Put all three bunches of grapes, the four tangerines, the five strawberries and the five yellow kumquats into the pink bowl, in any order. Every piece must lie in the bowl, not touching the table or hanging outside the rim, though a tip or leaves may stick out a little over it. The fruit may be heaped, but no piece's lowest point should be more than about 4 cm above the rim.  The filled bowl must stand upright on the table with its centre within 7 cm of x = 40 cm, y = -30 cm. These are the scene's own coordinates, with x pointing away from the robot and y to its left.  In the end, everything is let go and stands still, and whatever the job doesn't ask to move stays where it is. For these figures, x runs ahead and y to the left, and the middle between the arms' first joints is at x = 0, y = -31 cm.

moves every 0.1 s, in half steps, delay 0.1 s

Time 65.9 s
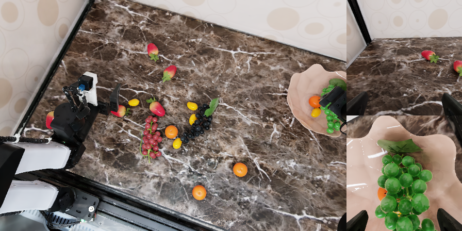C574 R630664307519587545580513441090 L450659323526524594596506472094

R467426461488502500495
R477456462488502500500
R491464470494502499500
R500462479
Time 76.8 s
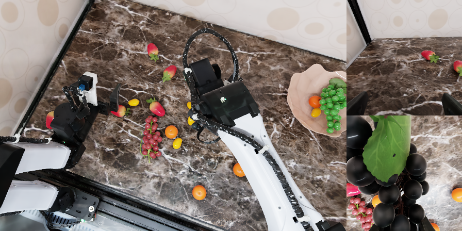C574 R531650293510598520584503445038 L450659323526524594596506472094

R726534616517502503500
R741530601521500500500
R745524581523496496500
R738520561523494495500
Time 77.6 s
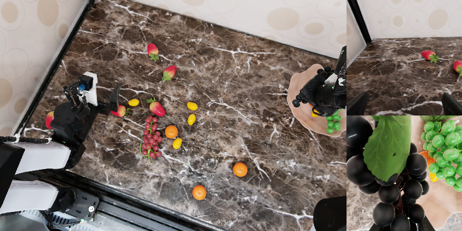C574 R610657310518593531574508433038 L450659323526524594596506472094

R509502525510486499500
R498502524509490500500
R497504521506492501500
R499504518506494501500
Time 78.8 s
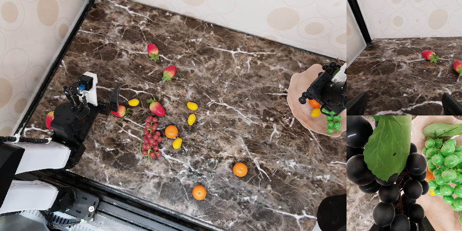C574 R611658314515592536578511439037 L450659323526524594596506472094

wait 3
R503486502
R506472506
R509500512499502497500
R509538509
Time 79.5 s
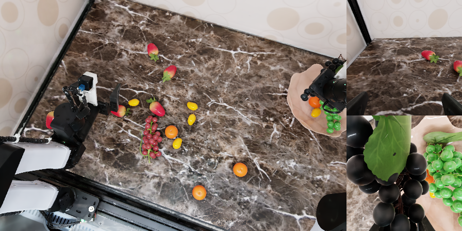C574 R611654316516591539578512439037 L450659323526524594596506472094

R510580503493502501500
R511600504493502501500
R510596506
R512582507
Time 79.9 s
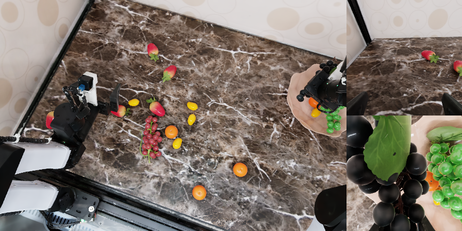C574 R612664317515592536578511439037 L450659323526524594596506472094

R511558509
R510546506
R510528503504502497528
R508522498501502498528
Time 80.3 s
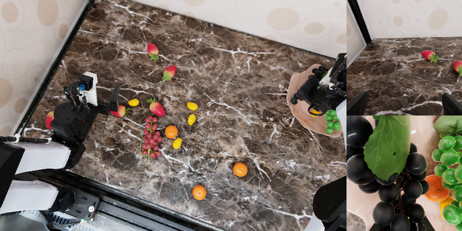C574 R612672319516591537578512439042 L450659323526524594596506472094

R507520492498502499517
R505516491
R506516490
R504516489
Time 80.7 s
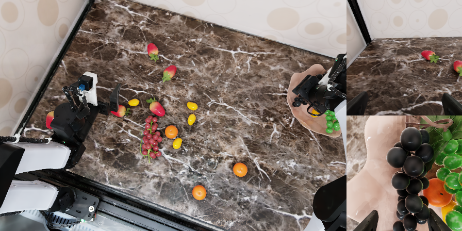C574 R613673320516591539578512439064 L450659323526524594596506472094

R502494485
R500468484
R489432478497498498500
R482396471
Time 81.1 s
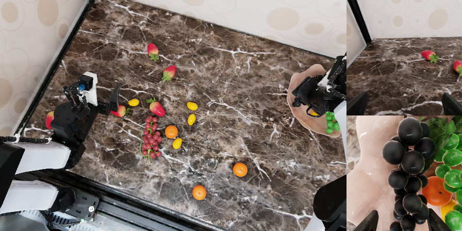C574 R613675318515592537578511439064 L450659323526524594596506472094

R469362469499494497494
R461336467500490496494
R469364474503490495488
R457380470500488496488
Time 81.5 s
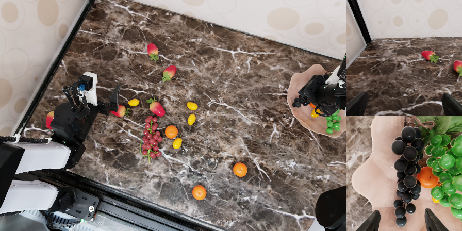C574 R611662315515592535579510440057 L450659323526524594596506472094

R448398462493486496492
R458418468495488497500
R470428476499492497500
R484448480
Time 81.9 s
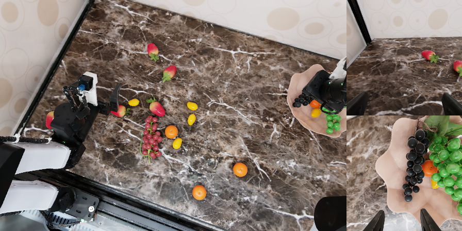C574 R605652312513593534582509444048 L450659323526524594596506472094

R491456484
R492454489
R493454492
R494456494
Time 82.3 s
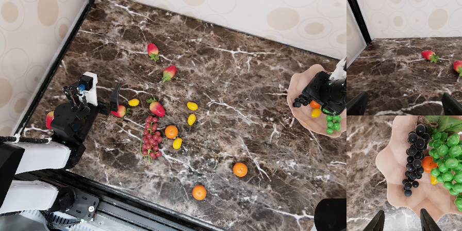C574 R604651311513594532583508445048 L450659323526524594596506472094

R495464497
R496482500
hold
R499508502
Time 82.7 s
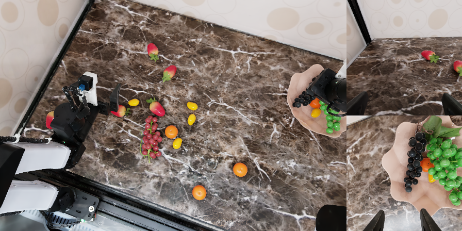C574 R604645310514592535583509445048 L450659323526524594596506472094

R501510503
R501510503
R501510503
R501510503
R501510503
R501510503
R501510503
R501510503
R486512504
R448520512495496502500
R389532519492490502500
R326546520489486503500
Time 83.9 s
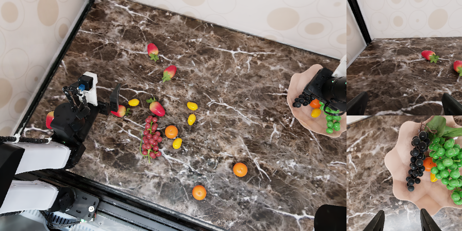C574 R597646312514593535585507448047 L450659323526524594596506472094

R279558508486484504500
R256570486484484505500
R255572463486486501500
R271568444487490499500
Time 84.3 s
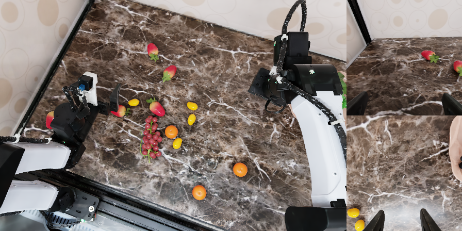C574 R561652312507595531592506461047 L450659323526524594596506472094

R294562430489492496500
R329550428494496494500
R375546433494500494500
R431540451494506494500
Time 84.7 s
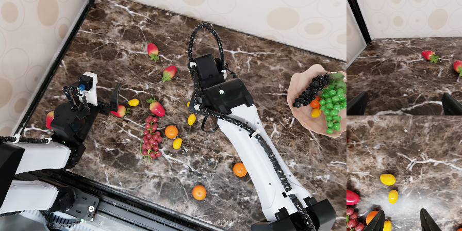C574 R523659301504596528597503474047 L450659323526524594596506472094

R478526474496510495500
R513522493498512495500
R523522496497510494500
R521520496496508495500
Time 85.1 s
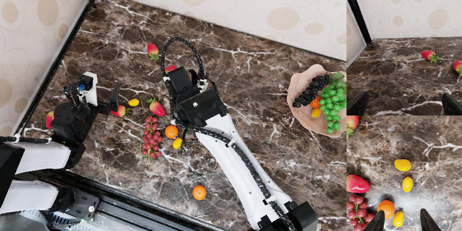C574 R515661296505596528597503475047 L450659323526524594596506472094

R519518495496508495500
R519518495496506495500
R516516495496506495500
R511512497
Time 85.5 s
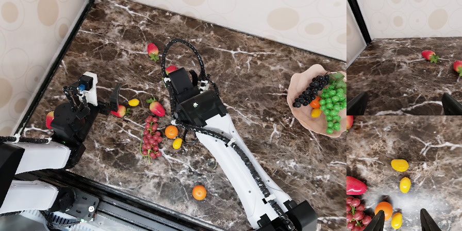C574 R516662296506596527596501473047 L450659323526524594596506472094

R505506498
R502502497
hold
hold
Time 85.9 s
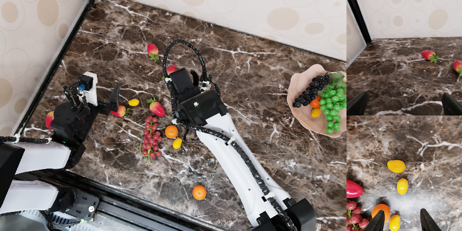C574 R517663296508596526596500471047 L450659323526524594596506472094

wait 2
R500526500
R499550506500496500500
R498572512
R495580522503494502500
R492572527507494504500
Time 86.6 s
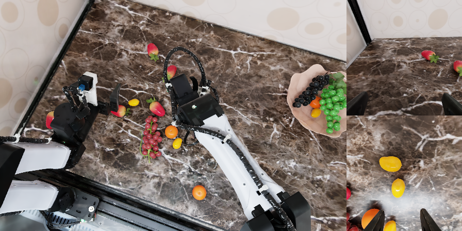C574 R518672295510597523596497471047 L450659323526524594596506472094

R490564531509494505500
R488546530510494506500
R487534527510494506500
R488516521509494505495
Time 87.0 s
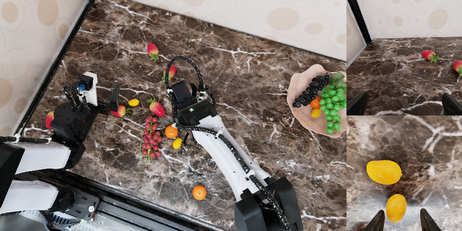C574 R519683296509597523596497472047 L450659323526524594596506472094

R489504519507494504495
R491498516505496503494
R493498512504496505494
R493496512504496505494
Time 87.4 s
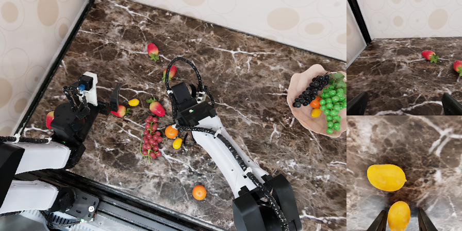C574 R518685298509596525596498473039 L450659323526524594596506472094

R494496510503496504494
R493496508503496504494
R494498503501498503494
R492498502501498503494
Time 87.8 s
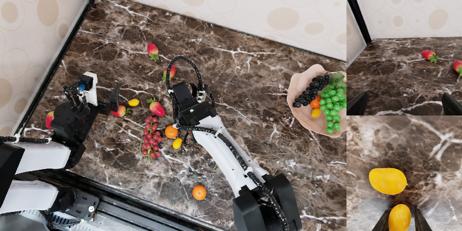C574 R518685299508596526597499474030 L450659323526524594596506472094

R495498502501500503494
R495498502501500503494
R496498500500500500494
R497498501500500500494
